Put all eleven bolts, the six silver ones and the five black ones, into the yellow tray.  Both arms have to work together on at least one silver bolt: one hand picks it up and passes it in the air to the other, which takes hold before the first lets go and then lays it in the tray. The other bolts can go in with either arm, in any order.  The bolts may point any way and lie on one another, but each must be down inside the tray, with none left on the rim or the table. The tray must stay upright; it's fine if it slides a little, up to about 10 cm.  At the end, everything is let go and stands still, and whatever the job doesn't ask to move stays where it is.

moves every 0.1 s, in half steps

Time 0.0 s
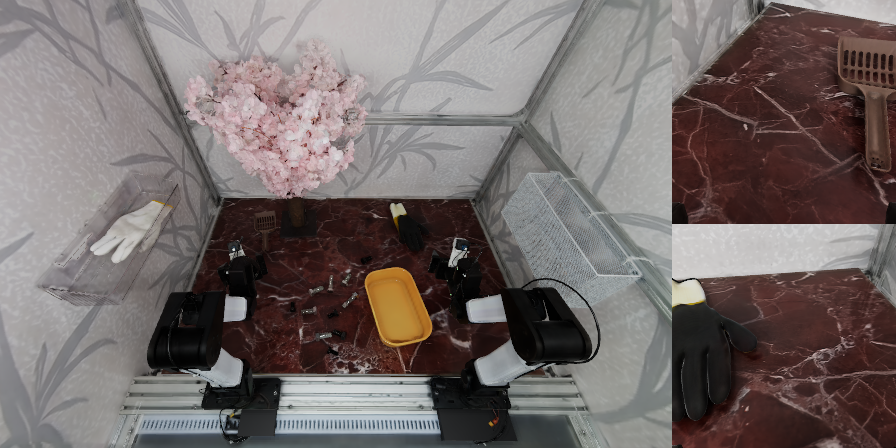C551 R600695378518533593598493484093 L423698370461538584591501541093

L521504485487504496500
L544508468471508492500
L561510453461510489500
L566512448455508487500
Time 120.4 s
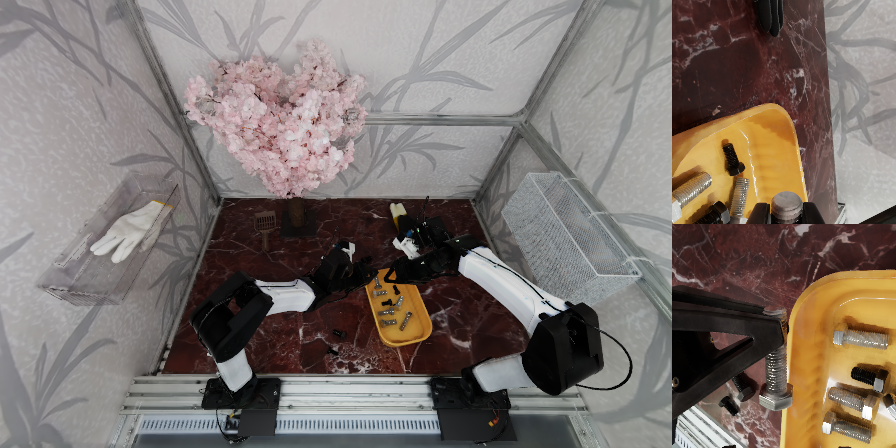C551 R544681345444582510581551528046 L532691354577544547552415495013

R492494488493496504500 L502494504
R493494490492496502500 L502494504
R493494490492496502500 L501496502
R495496489495498503500
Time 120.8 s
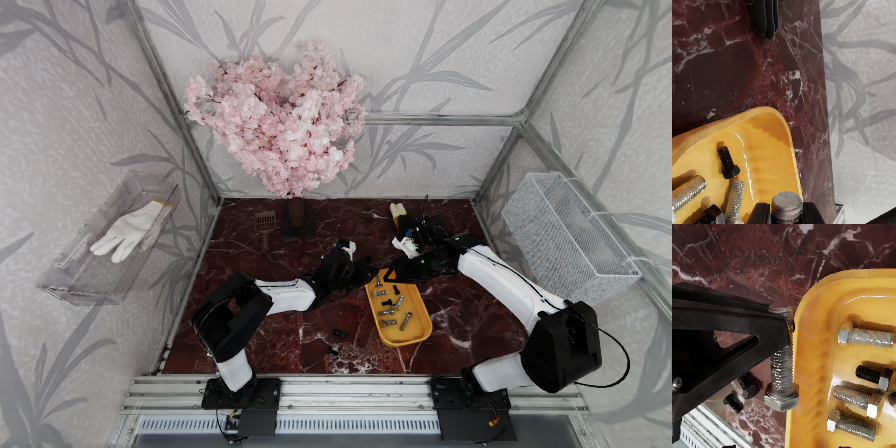C551 R544680345444582508581552528046 L532690355577543547552415494013

R497500490
R498500492 L497504499
R501502493 L497504499
R502502495 L499504498
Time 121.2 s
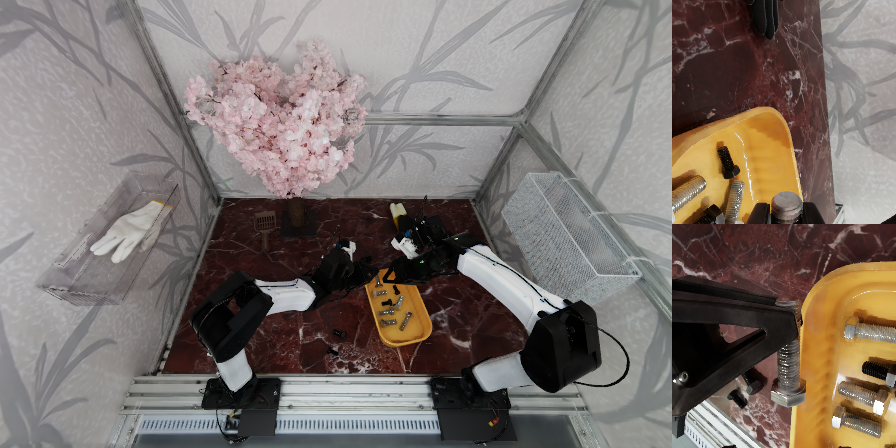C551 R543680344443582506580554528046 L532690355577543547552415494013

hold
L499504498
hold
hold
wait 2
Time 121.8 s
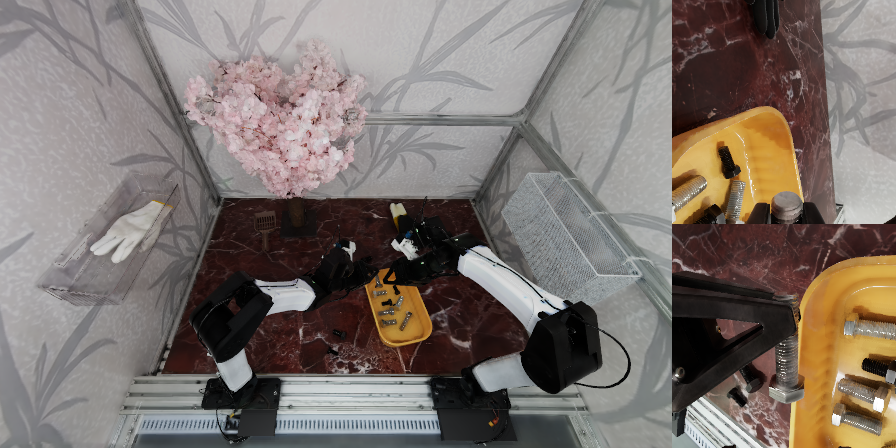C551 R543680343443582506580554527046 L532690354577543547552415494013

hold
hold
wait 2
R488518508
R480532513
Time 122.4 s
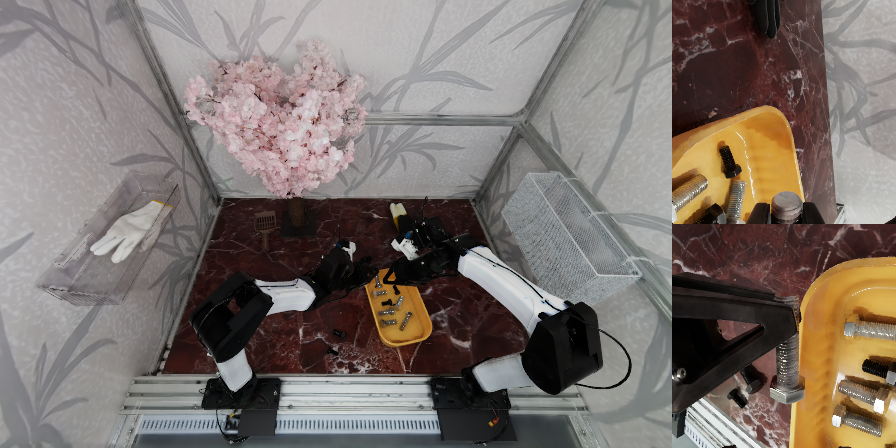C551 R543681343442582506580554527046 L532690354577544547552415494013

R475538513
R476540515
R479540515
R480536515
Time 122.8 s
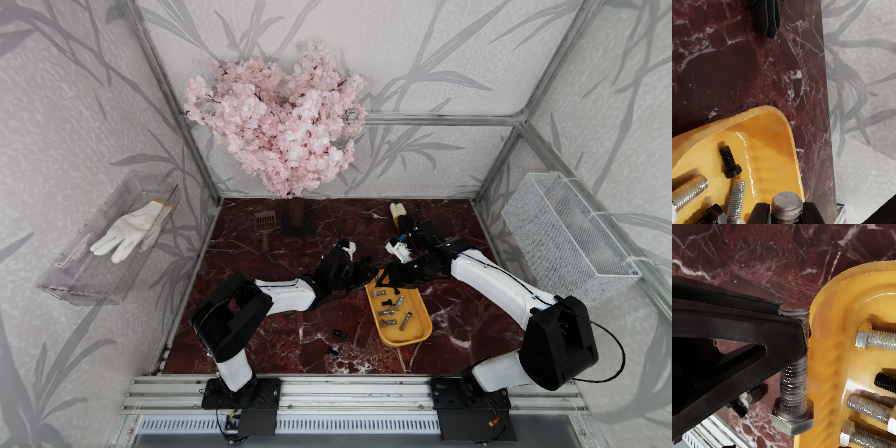C551 R539685343441581506579555528046 L532690354577544547552415494013

R484532513
R487530514
R491528514
R491528514
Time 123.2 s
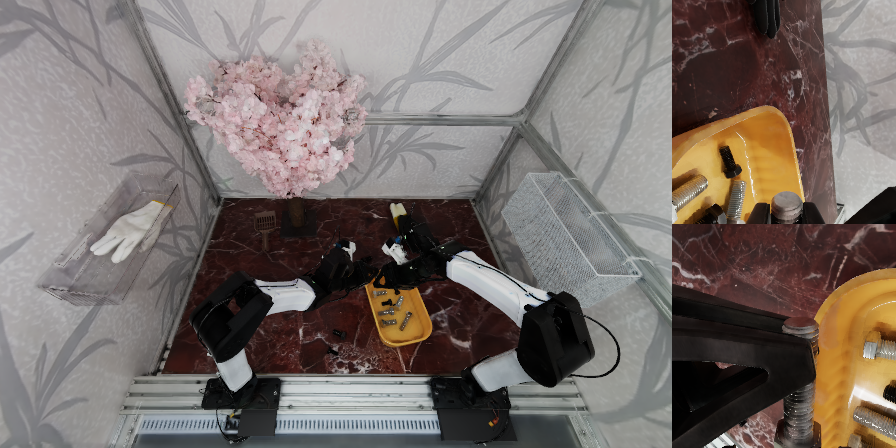C551 R537687344441580506578555528046 L532690354577544547552415494013

R493528513499502494500
R493526513499500494500
R495524512499500494500
R498520510
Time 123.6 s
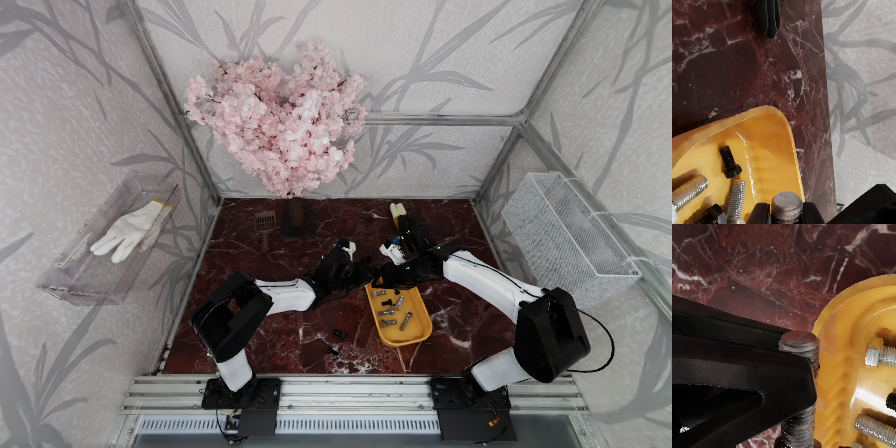C551 R536689344441581506579555528046 L532690354577544547552415494013

R498516510
R500514509
R500514509
R500514509
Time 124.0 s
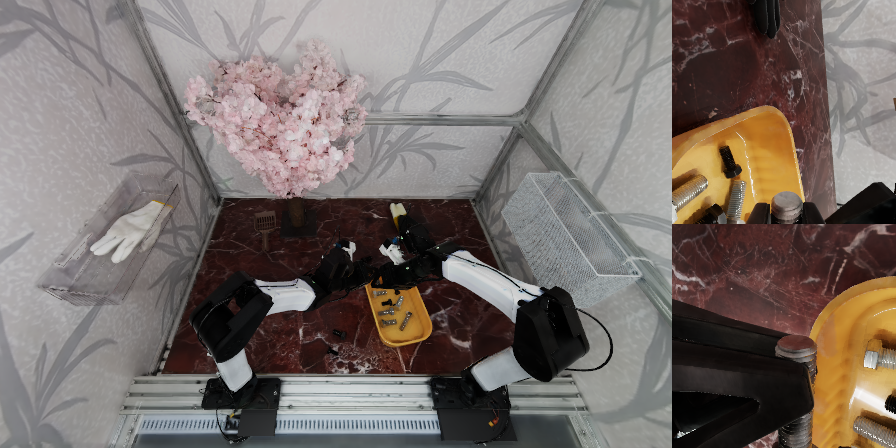C551 R536690345442581506579554528046 L532690354577544547552415494013

R499512507
R499504507501502497490
R498498505502502499490
R498496505501500502494
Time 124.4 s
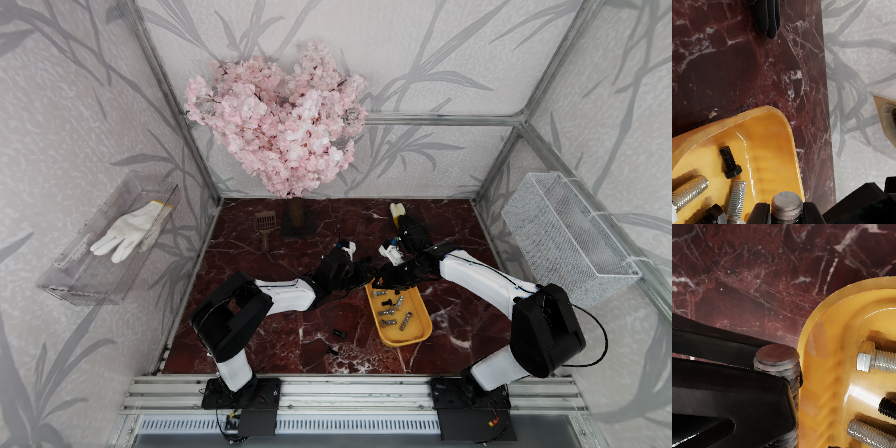C551 R536691345444582506580553527037 L532690354577544547552415494013

R499496503
R499496503
R499494503
R498494501501500502464
R498496501501500502464
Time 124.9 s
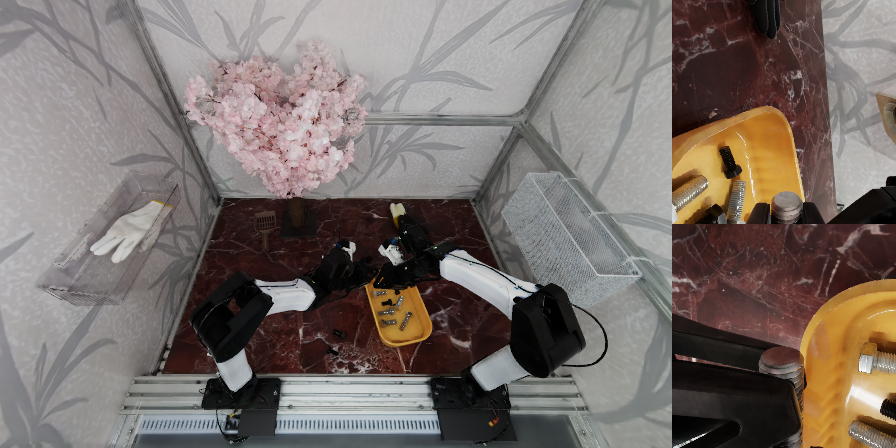C551 R535691345443582506580553528022 L532690354577544547552415494013

R498498501500500500479
R501498502500500500479
R500498500500500500479
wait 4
L476488488500500500522
L453476475500500500522
L427472468501498506518
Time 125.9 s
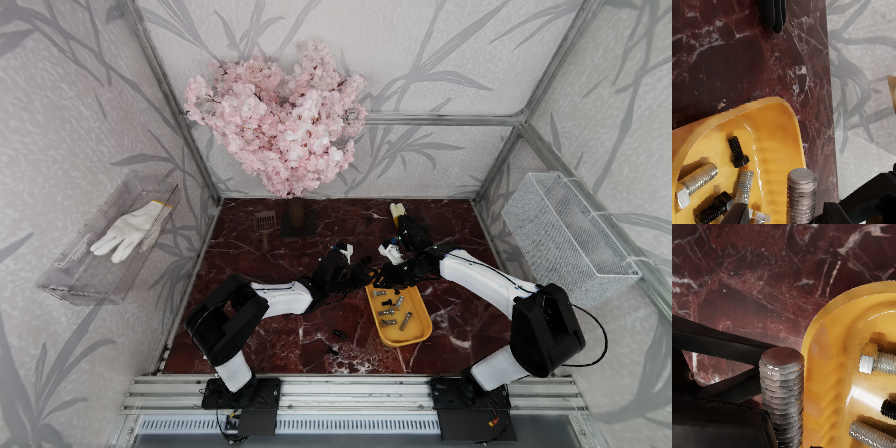C551 R535691345443582506580553528022 L529690352576545547553415495034

L416462476505498509500
L409466484505498513500
R507510501504494494490 L406490488502498517500
R513520503505490488490 L404510489498500519500
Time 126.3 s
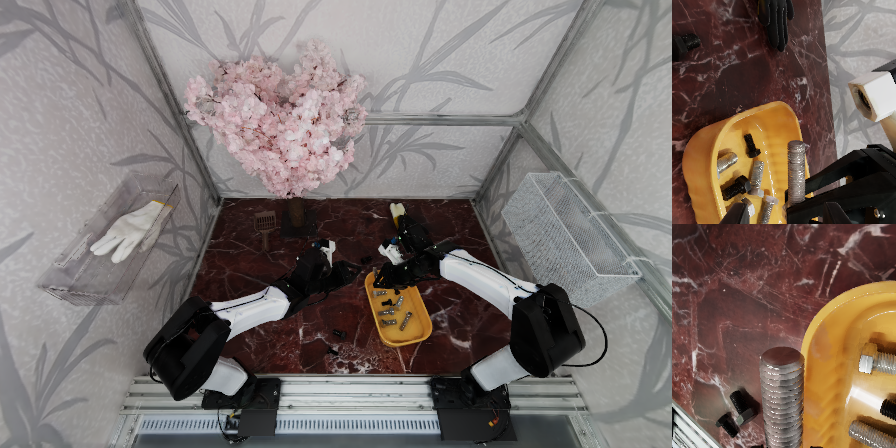C551 R535691345444582506580553529022 L515683351573545552556417493034

R518530504509486482490 L404520489497502520500
R522536504510482479490 L404522493497502520500
R525536505512482476490 L407518494498504519500
R525534505512480476490 L410518495500504518500
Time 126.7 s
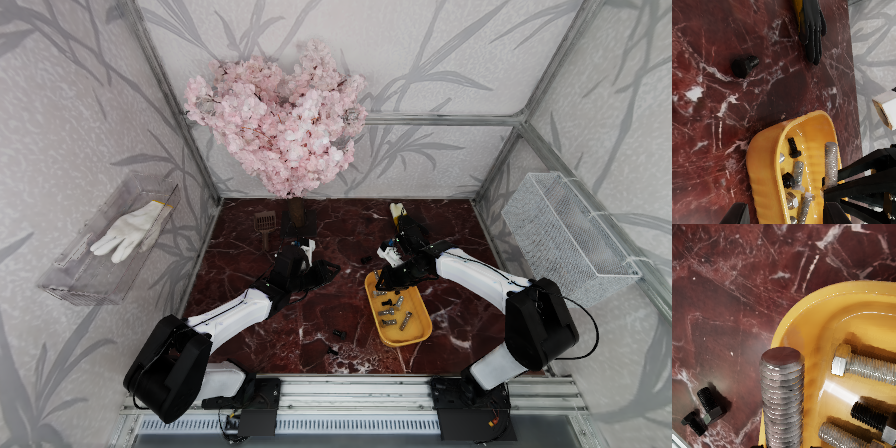C551 R538696346451587505582544536022 L499684353567551555563423495034

R523534506512480476490 L412520496500506518500
R521536505513480477490 L414520495500506518500
R520538503512480476490 L415520496500508518500
R516540501512478476490 L414518495500508518500
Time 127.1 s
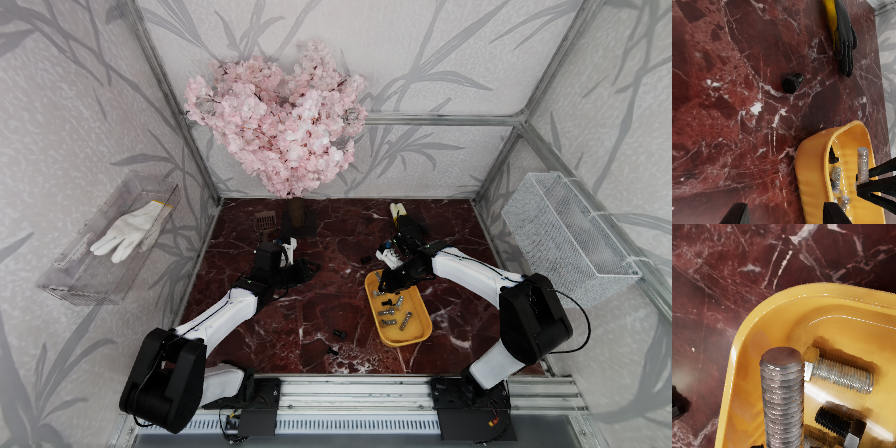C551 R541700347459591506582534545022 L484687355561556557570428496034

R516544501512478476490 L416518494499508516500
R516546501512480476490 L419514495501508515500
R512534501511486481490 L452502493503510510500
R511536499508488485490 L451498496503510510500
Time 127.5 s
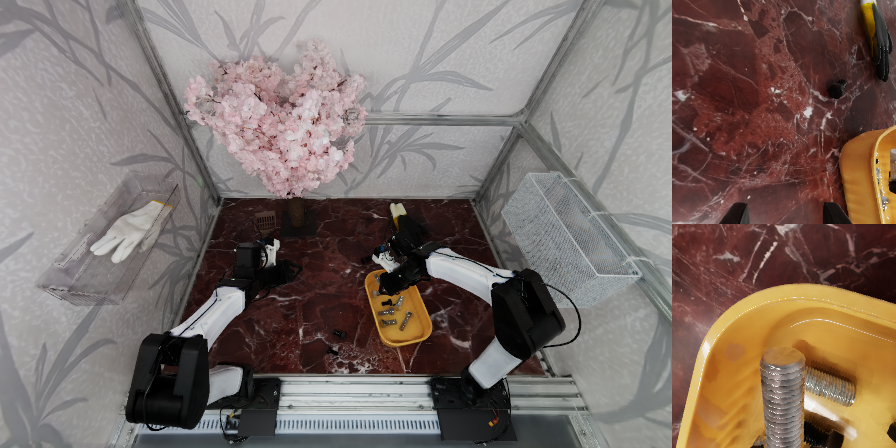C551 R542704348467594507581524554022 L470691356556561557575434497034

R511540495506490486490 L445496502505508509500
R512546494503490485490 L429498510505504511500
R512542489503492487490 L447498507502506508500
R511534490502494490490 L462498501501508506500
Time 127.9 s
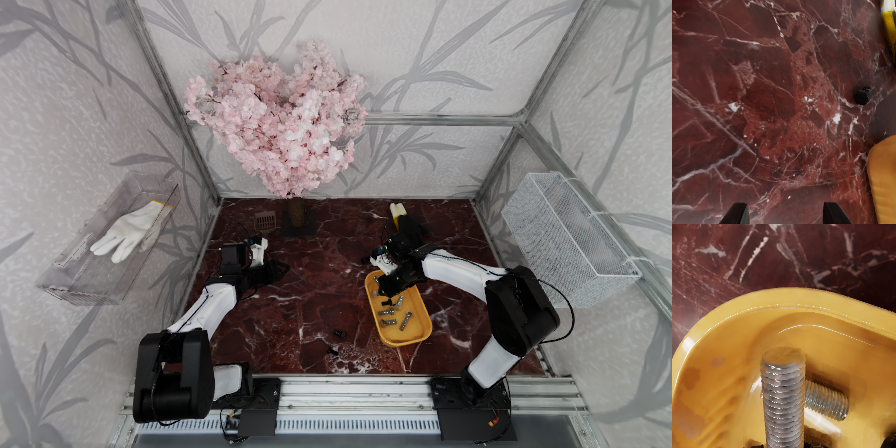C551 R542708348471595509580519557022 L460692358551563559579439496034

R509526491501496493490 L469496500501510506500
R506522490499496494490 L465496502502506504500
R507524487499496494490 L470496502502506504500
R507522487497498495490 L476494501
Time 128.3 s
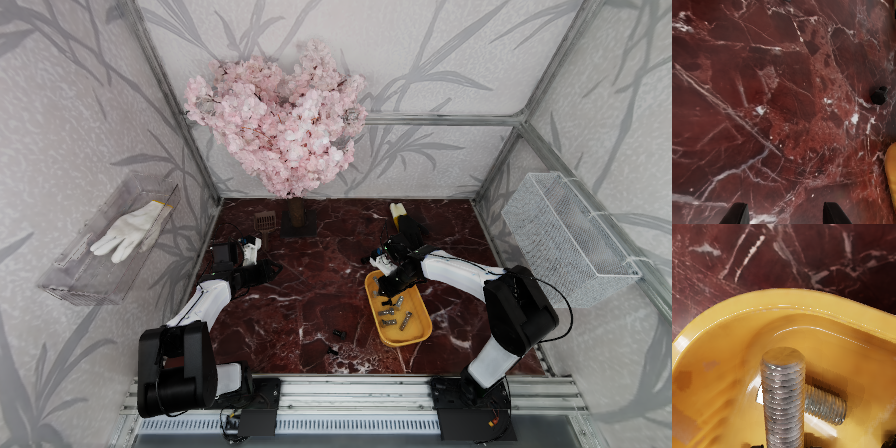C551 R542708349472595509579518558022 L454693358549564559581442495034

R507522487 L483490502
R509522486 L486490503500504500500
R509522486 L487490502
R509522486 L487490502500504500500
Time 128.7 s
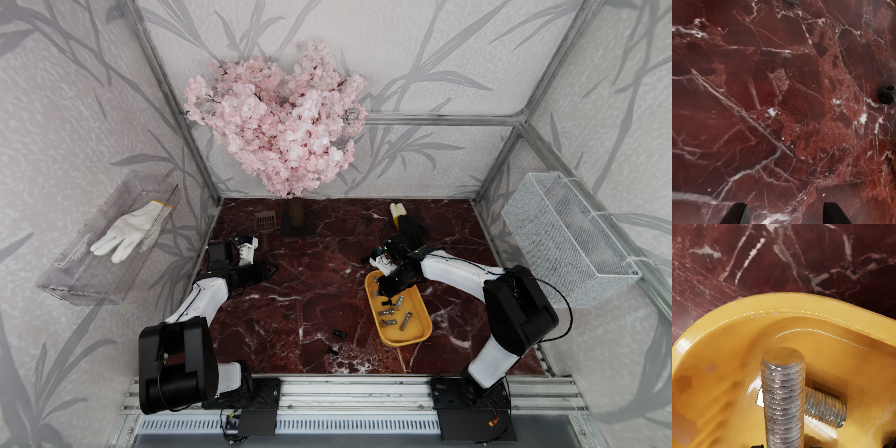C551 R542708349472595510579518558022 L451693359548565559582443494034

R509524486 L485492501
R509520486 L491490500
R505512493 L497490499
L502488499
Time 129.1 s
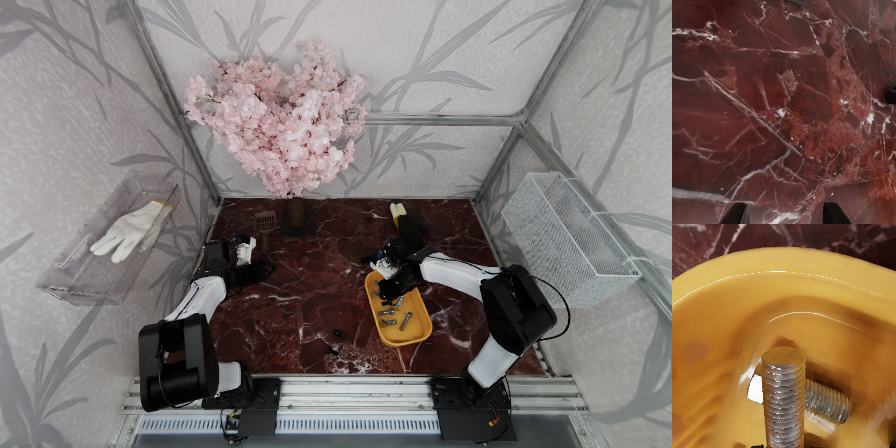C551 R544712347474596508580517558022 L449693359547565559583445494034

L503488501
L503488501
L503488501
L502490499
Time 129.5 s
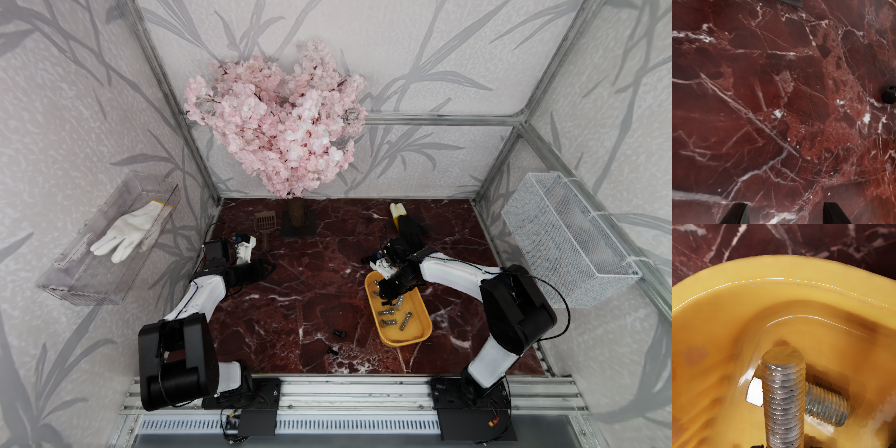C551 R543711347474596508579517558022 L449692359549565559583444493034

L501494497
hold
hold
hold
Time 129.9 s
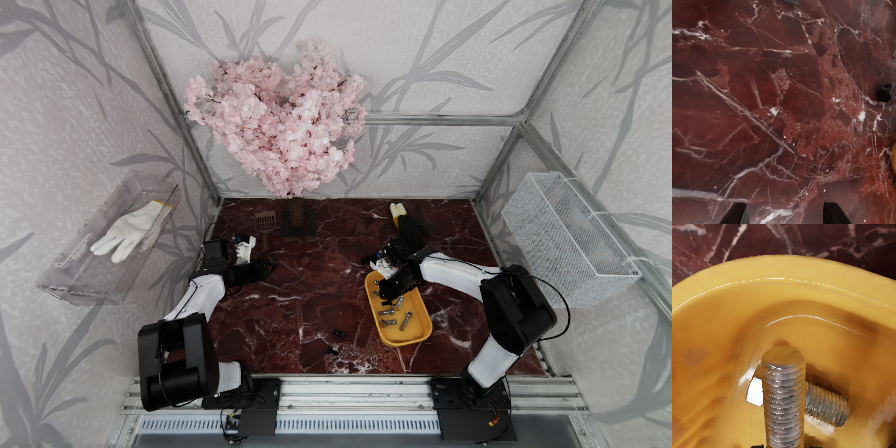C551 R543711347474596508579517558022 L449692359550565558582443493034

hold
hold
R500458500500500500514
R499418498500500500512
R486376491504488498511
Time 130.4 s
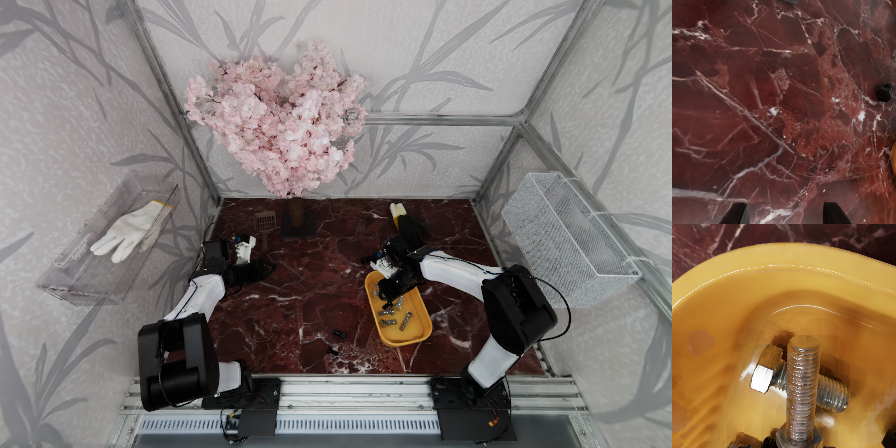C551 R543708347475597506579517559033 L449692359550564558582443493034

R472346485509476495500
R458380461507470492500
R453430439503470487500
R454474427498472483500
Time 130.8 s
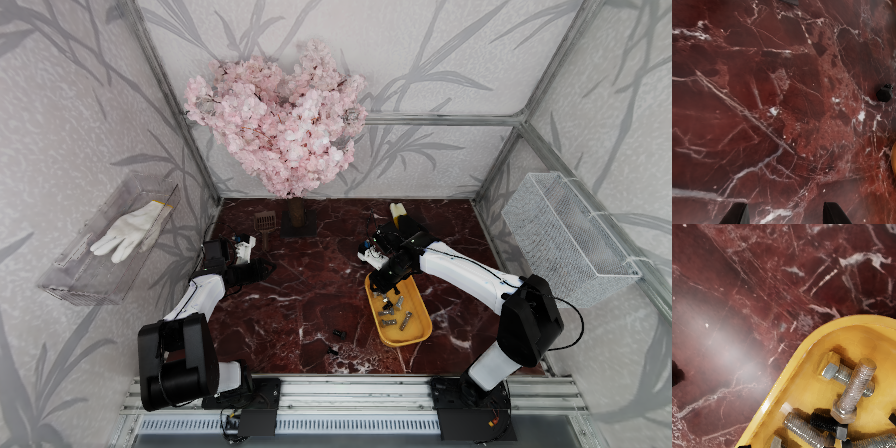C551 R534691345473596510570513570033 L449692359550564558582443493034

R473486447497482486500
R466492464503486489500
R456504467504486491500
R446516460505482488500
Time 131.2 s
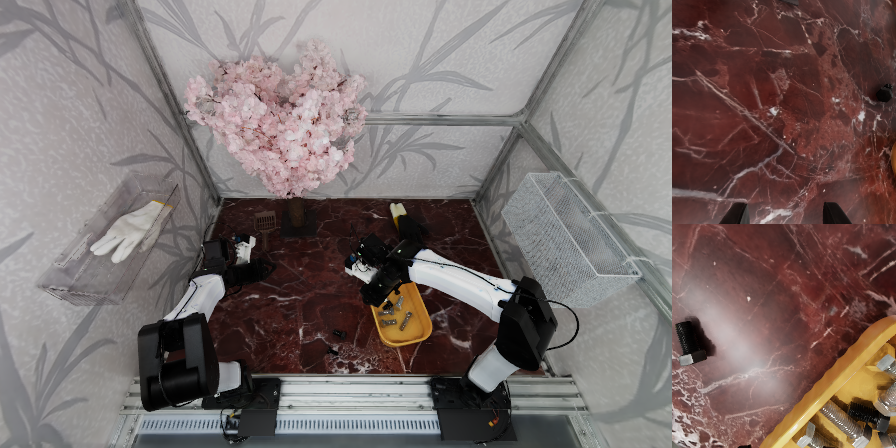C551 R527692333480598505559508580033 L449692359550564558582443493034

R450512467504486491500
R449512475506488495511
R444514479509488495511
R438518476509486495507
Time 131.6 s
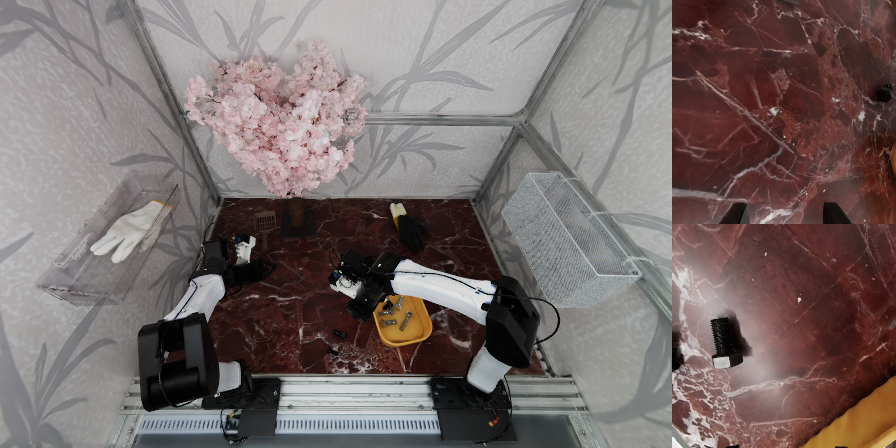C551 R519696326484599504549505587043 L449692359550564558582443493034

R443516477507486496500
R454520485507490496500
R464518496506494499500
R469520500506494499500
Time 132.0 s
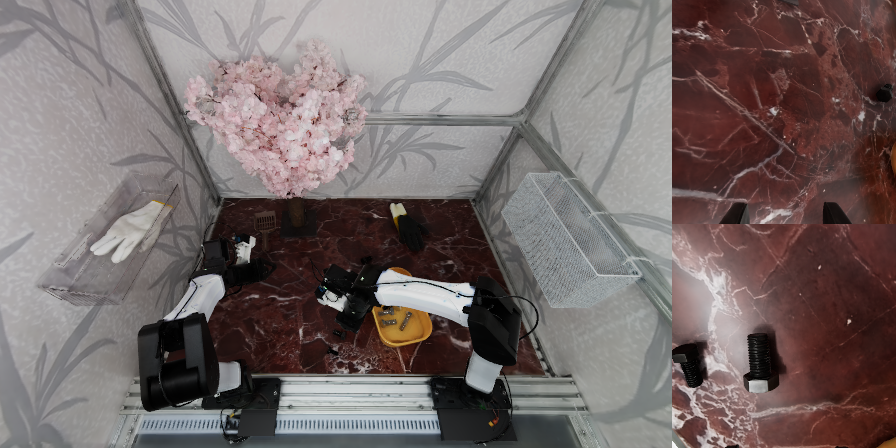C551 R513701321487599504541502591043 L449692359550564558582443493034

R470518499506494499500
R475512499506494499500
R479508502505496502500
R479506504505496502500
